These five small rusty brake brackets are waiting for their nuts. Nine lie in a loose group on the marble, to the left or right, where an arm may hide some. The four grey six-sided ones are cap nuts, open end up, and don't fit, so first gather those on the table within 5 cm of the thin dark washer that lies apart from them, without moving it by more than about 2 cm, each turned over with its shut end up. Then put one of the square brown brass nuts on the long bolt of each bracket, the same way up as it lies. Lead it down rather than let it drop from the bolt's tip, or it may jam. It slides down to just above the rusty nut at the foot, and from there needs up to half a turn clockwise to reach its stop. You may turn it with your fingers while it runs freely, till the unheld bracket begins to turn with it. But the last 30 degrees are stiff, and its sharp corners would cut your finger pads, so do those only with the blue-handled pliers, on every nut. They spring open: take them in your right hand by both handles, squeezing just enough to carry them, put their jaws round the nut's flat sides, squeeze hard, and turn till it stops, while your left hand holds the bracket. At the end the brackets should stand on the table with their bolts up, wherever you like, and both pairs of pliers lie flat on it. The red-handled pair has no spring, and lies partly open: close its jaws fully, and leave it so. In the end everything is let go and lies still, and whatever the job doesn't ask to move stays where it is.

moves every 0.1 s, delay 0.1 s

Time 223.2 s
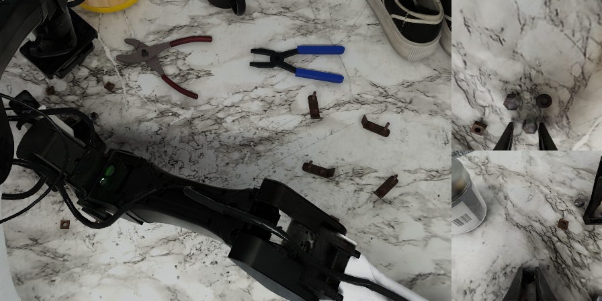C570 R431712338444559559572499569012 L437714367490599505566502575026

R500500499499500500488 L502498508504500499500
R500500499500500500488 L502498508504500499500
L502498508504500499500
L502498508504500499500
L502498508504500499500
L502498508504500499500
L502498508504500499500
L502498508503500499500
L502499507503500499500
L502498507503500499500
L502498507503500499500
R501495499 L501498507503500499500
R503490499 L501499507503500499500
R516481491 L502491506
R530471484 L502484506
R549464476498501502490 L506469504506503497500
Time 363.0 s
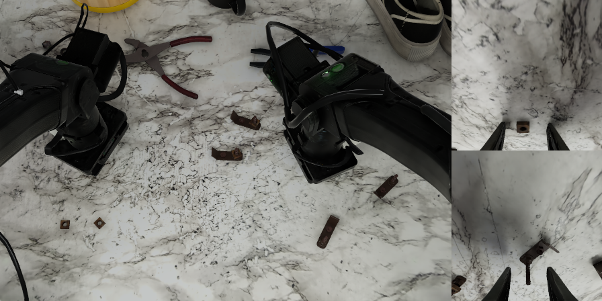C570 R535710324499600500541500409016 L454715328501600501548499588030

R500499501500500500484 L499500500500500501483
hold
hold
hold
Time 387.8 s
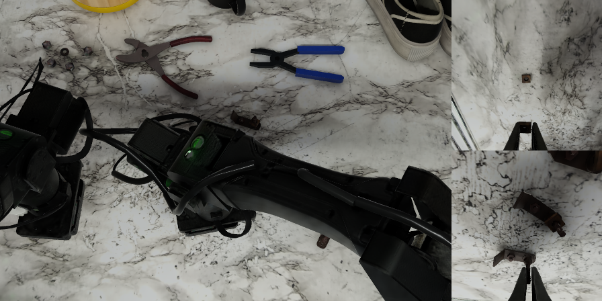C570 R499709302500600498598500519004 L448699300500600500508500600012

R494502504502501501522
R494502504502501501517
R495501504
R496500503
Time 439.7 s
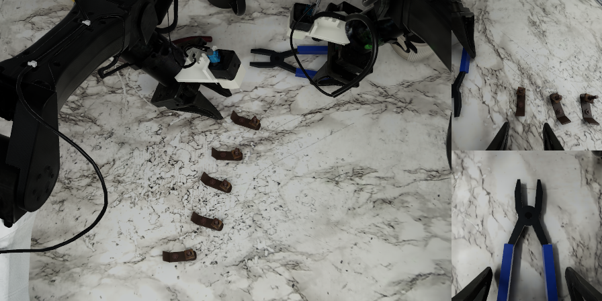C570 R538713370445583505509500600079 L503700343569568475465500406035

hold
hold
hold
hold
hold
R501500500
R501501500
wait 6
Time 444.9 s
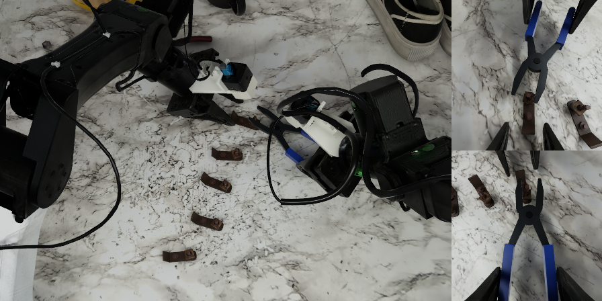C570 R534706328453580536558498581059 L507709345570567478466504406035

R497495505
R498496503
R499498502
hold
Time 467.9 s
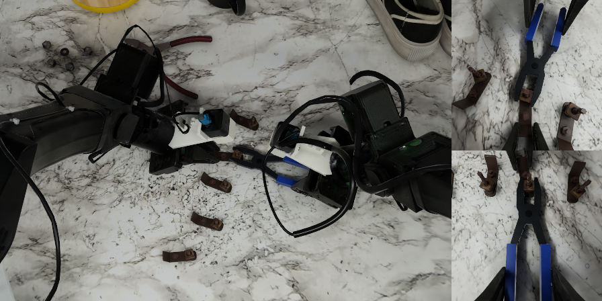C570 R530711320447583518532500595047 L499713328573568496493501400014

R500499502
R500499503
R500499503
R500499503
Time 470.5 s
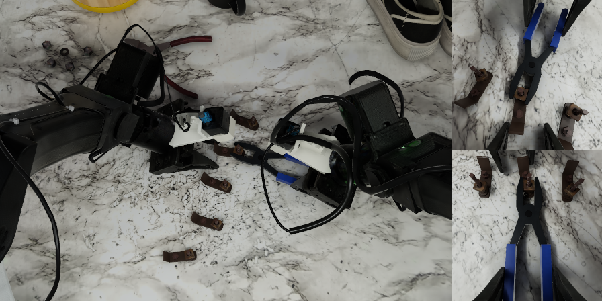C570 R530711321448583520534499594049 L499713329573568496494500400036

R499500498
R499499498499499501508
hold
hold
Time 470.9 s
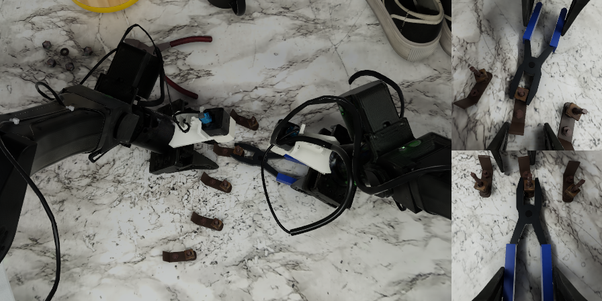C570 R530711321448583520534499594051 L499713329573568496493501400036

hold
hold
hold
R499497501501500500500
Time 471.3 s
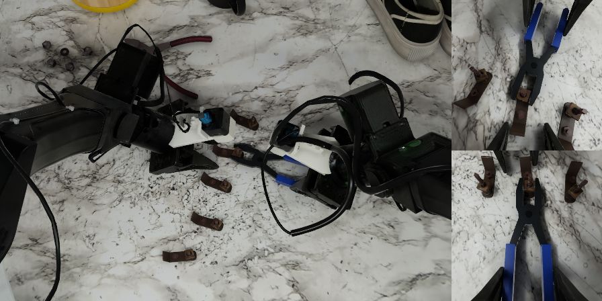C570 R530711321447583519533500594051 L499713329573568496493501400036

R499494502502500501500
R499488504504500502508 L501495501501500499500
R498482505506500503500 L502490502502500498500
R497476506508500504500 L503482504505500497500
R497473506509500504500 L503473505507500496500
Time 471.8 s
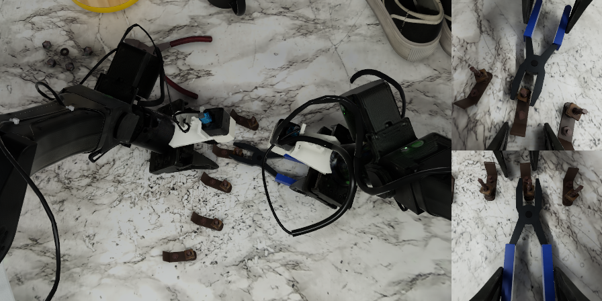C570 R529707321446581522533497594053 L499713329573568496493501400036

R498474508508503504509 L502471501507502497500
R499476510507505504500 L500474495506504498500
R498484506503512505500 L493486482501510501500
R498490503499518505500 L487495471497515503500
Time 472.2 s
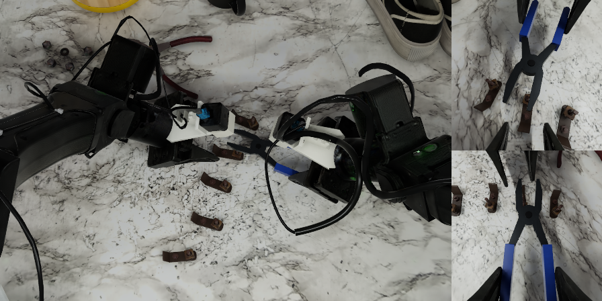C570 R529700323443577528535493593056 L499706329574567498490508401036

R493496487497523506509 L484496469495520503500
R489501473495526507500 L481492472495523502500
R485503461495523507500 L484494483497520500500
R483501461496520508500 L487502487497517500500
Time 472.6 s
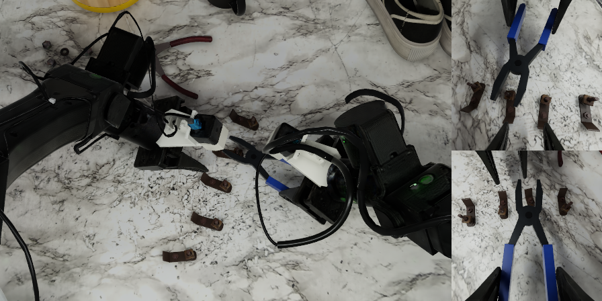C570 R524701311444577530548501588058 L496702325571569485472509405036

R486501474498516506500 L494514485496512500500
R491503485499513504500 L500518485496508499500
R497506499500512501500 L504518486496505499500
R501507506501510499500 L506518486496503499500
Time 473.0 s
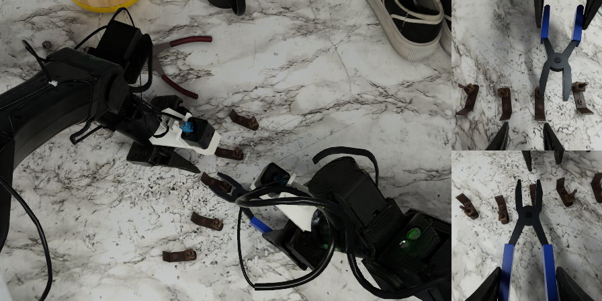C570 R520703300444577530553507584058 L495704324569569479463509407036

R502506509502508499500 L505518485496502499500
R502507509502507499500 L505517484495502500500
R501505508502505500500 L503513487495501500500
R501503508503505500500 L502510490496501500500
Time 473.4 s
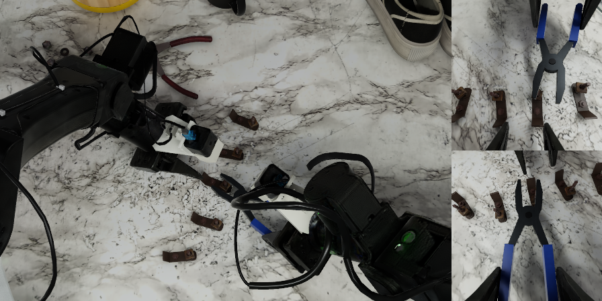C570 R521705300446578530556507582058 L496707322569569478461509408036

R501502507503505500500 L501509490495501500500
R501502507503505500500 L501509489495501500500
R501502507503504500500 L500509489495500500500
R501502507503504500500 L500509489495500500500
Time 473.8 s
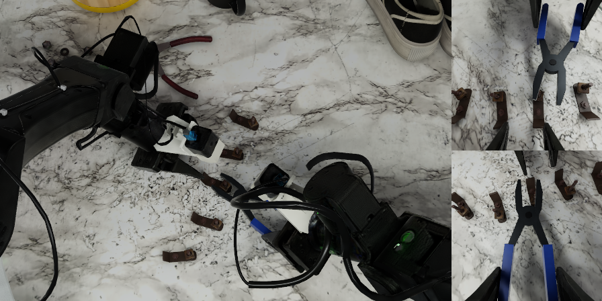C570 R521705301446578531557507582058 L496707322569568478461510408036

R500501506503503500500 L500508490495500500500
R500500504502503500500 L501505494497500500500
R500499503 L501501497
hold
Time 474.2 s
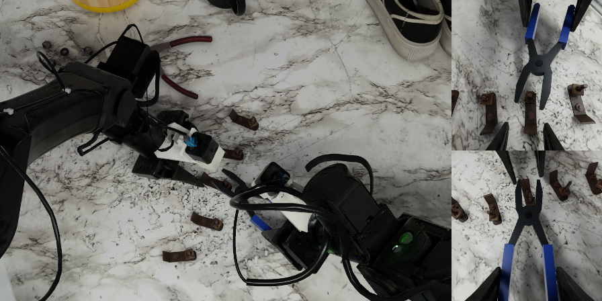C570 R521705302447577534559505580058 L496709319569568475461506408036

hold
hold
hold
R501504499499499499500 L499501500499500501500
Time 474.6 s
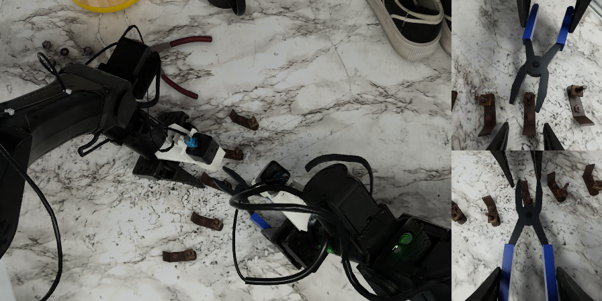C570 R521705302447577535560505580058 L496709319569567475461506408036

R501507498498499498500 L499503500
R502511498497499497500 L499506499498500501500
R503512498497500497500 L499508498497500501500
R503510498497500497500 L499509498497500502500
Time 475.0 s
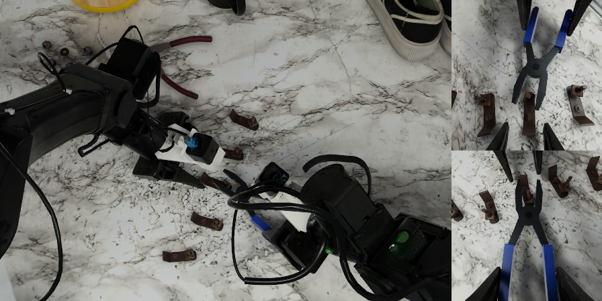C570 R521708302449580533560506580058 L496710319569567474461505408036

R502508498498500497500 L499508498497500502500
R502506499 L499506499
R501506499 L499505499
R501503499 L499504499
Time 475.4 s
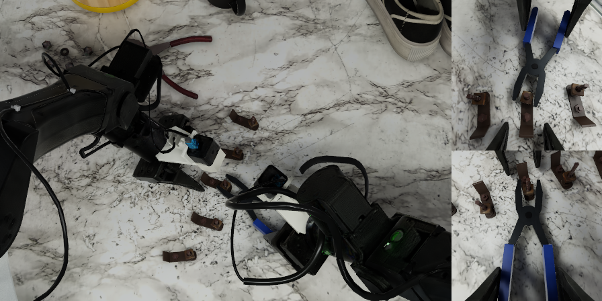C570 R522710301450581531560506580058 L496712319569567473461502408036

R500502499 L499504500
L499503500
L499503500
L499503500
L499503500
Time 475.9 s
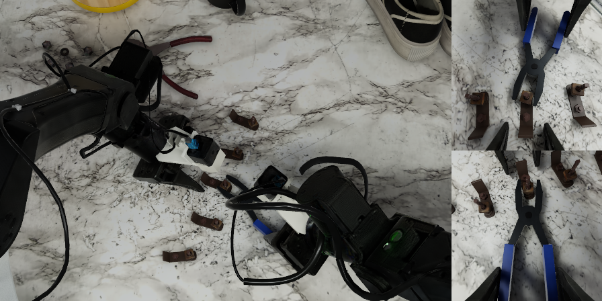C570 R522711301451581531560506580058 L496712318568568473461502408036

hold
hold
hold
hold
R501500500499500500490 L499500501500500500464
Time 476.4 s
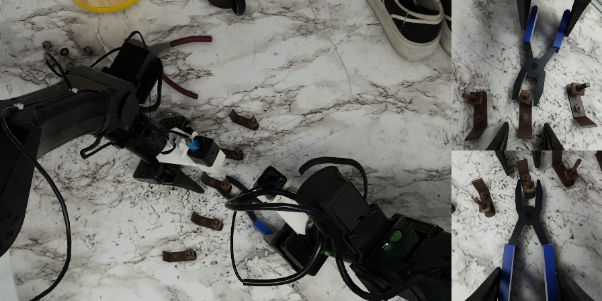C570 R522711301451581531560506580058 L496713318568568472461501408036

L500500501500500500464
L500500501500500500485
R501500501499500499478 L500500501500500500487
R501500500499500499478 L500500501500500500487
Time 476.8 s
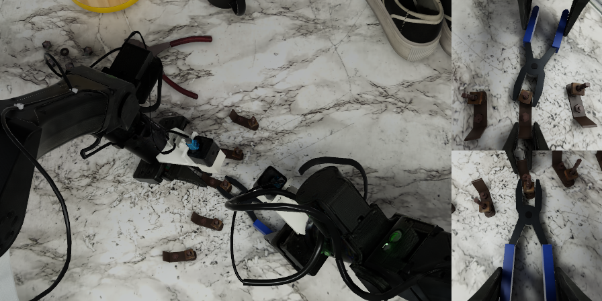C570 R522711301451581531560506580048 L496713318568567472461501408014

R501500500500500499485 L500500501500500500487
R500500500500499500487
R500500500500500500487
R500500500499500500487
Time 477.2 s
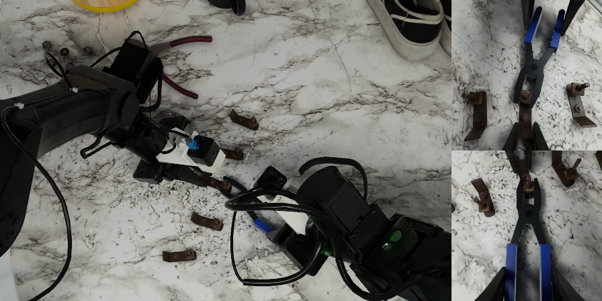C570 R522711301451581531560506580047 L496713318568567472461501408014

R501500501499502500490
R502500503499504500490
R502500503499510500490
R502500503499514500490
R500500500500519499490
R499500497500521499490
R498501495500523499490
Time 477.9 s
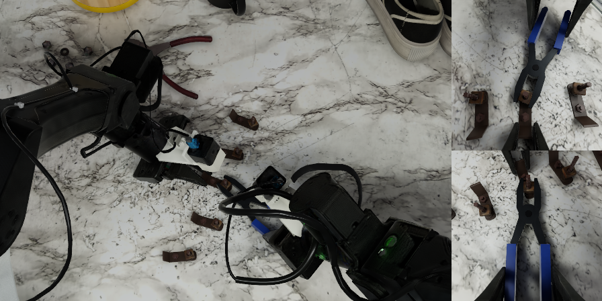C570 R520711300454582535568507573047 L496713319568567472461501408014

R498501495500524500490
R497501495500524499490
R497502495500524499490
R497502495499524499490
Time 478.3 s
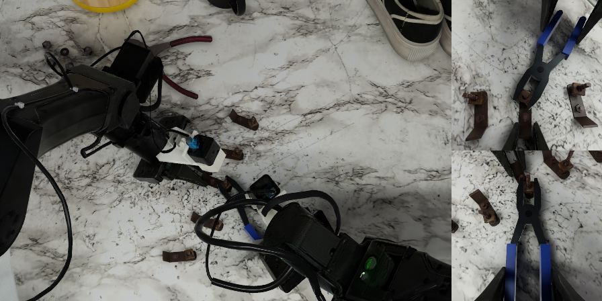C570 R517711296461582543580506560047 L496713319568567472461501408014

R497502495499523500490
R495502494500521500490
R492502494500519500490
R492501495500515499490
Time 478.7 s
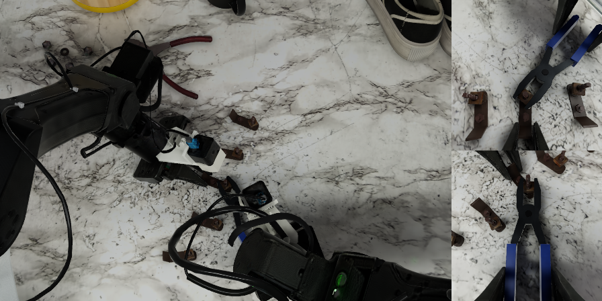C570 R514711294470582549589506545047 L496713319568567472461501408014

R491501495500511500490
R494501497499507501490
R496501498499505502490
R497501498499503502490
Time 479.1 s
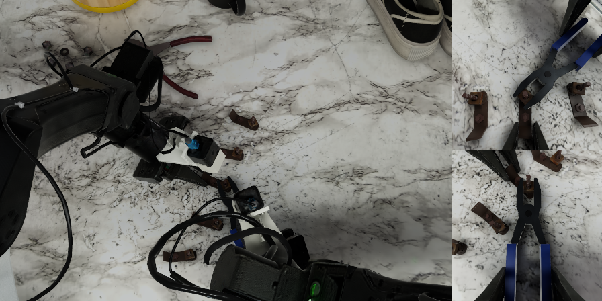C570 R512711293475582552592504539047 L496713319568567472460502408014

R497501498499503503490
R497501498499503502490
R497501498499503502490
R498501498499502502490
